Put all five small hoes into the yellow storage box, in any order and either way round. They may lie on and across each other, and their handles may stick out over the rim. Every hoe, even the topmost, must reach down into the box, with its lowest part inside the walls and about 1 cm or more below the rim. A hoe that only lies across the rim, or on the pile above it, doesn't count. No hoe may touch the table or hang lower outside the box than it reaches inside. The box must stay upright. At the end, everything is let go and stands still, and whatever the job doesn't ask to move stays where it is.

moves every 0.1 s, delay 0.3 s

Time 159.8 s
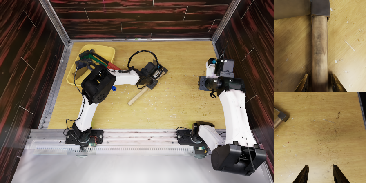C561 R584664354506582557600499490039 L525706381541582539569500428031

L499501499499500501477
L499485499
L499469499
L491451500498496501490
L484435501499491499490
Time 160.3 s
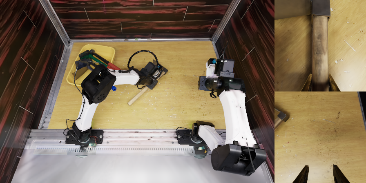C561 R584664354506582557600499490039 L525706381541582539569500428024

L474427504499484498490
L482432509503486495490
L481428517506482493490
L480425522509479491490
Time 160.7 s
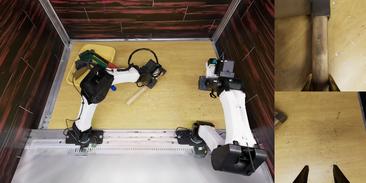C561 R584664354506582557600499490039 L520703379534588533571499430024

L488429521511483491490
L484425523512480491490
L494432522513486490490
L487430522512482491490
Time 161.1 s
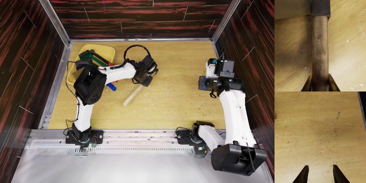C561 R584664354506582557600499490039 L510697378524592530582498443024

L479427522512479492490
L484431522512482492490
L479430521513481492490
L475431519512479493490
